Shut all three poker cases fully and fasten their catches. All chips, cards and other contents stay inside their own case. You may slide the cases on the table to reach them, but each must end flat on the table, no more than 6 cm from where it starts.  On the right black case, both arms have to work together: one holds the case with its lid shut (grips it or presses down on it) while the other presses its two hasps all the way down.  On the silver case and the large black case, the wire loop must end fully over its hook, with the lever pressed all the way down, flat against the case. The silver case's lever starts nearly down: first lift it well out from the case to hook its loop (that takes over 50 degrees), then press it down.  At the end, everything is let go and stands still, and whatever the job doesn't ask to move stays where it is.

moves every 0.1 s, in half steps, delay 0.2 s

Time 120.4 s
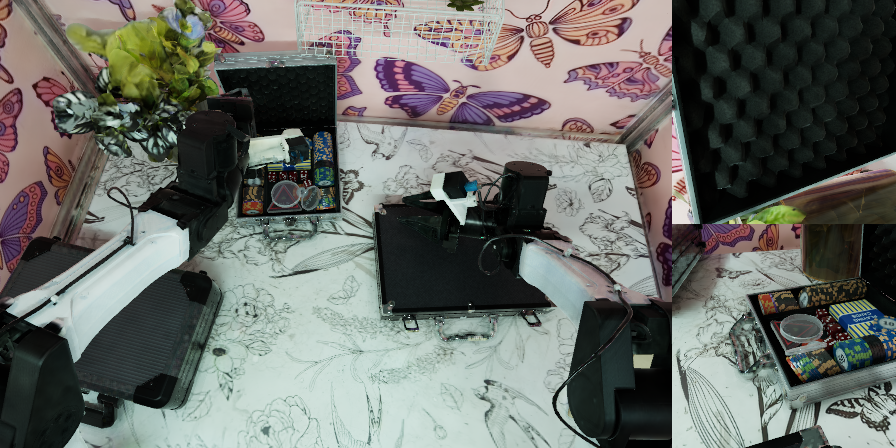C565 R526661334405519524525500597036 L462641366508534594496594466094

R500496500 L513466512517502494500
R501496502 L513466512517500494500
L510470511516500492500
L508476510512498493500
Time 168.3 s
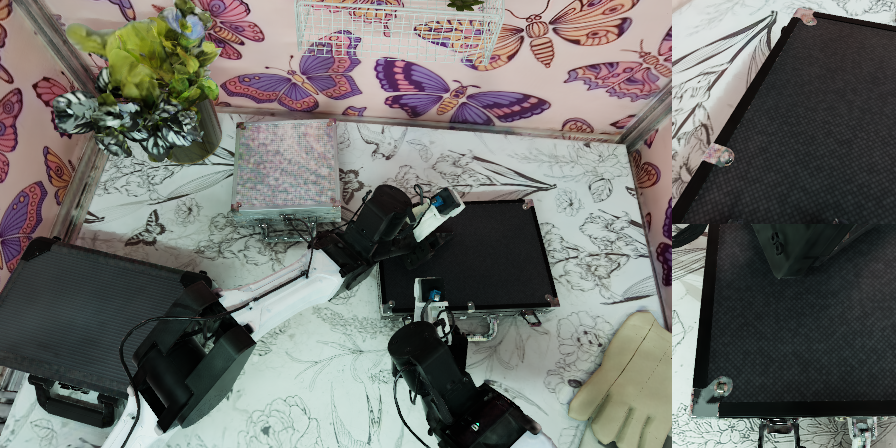C565 R531668289496572569600500505008 L549673330581546537540504409037

R497502503 L471600479481498524500
L473600478481498524500
L471598479481498524500
L471598479481498524500
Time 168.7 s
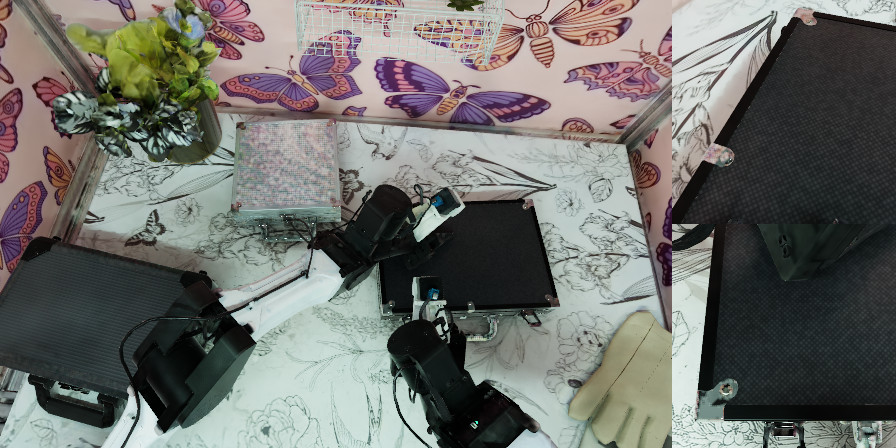C565 R531668289495572569600500506008 L549673330581546537540504409037

R500512500 L473600478481498524500
R500522500 L473600478481498524500
R501530497 L471600479481498524500
R504538492 L471600479481498524500
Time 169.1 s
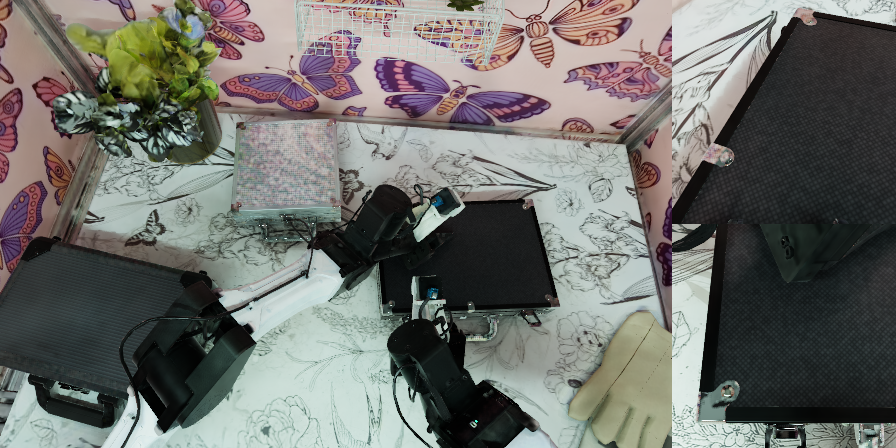C565 R530668290495572569600501507008 L549673330581546537540504409037

R508542480 L473598478481498524500
R508542476 L473598478481498524500
R507538474 L471598479481498524500
R506538476 L471598479481498524500
